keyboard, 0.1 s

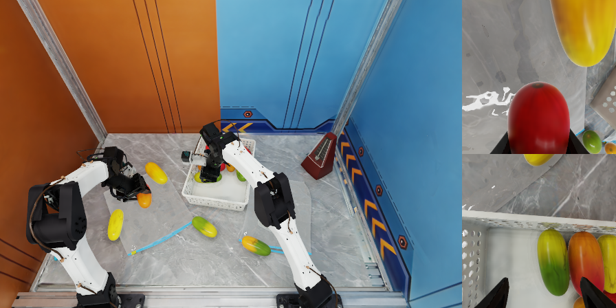R -95 785 581, -38 91 17, 9 -14 99, 75. L -335 827 503, 36 92 17, 86 -40 33, 48. Camera 890, 1 76 65, 100 -1 0

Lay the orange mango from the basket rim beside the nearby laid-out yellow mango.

R> r1 s1 L> d2 f6 w1 x7
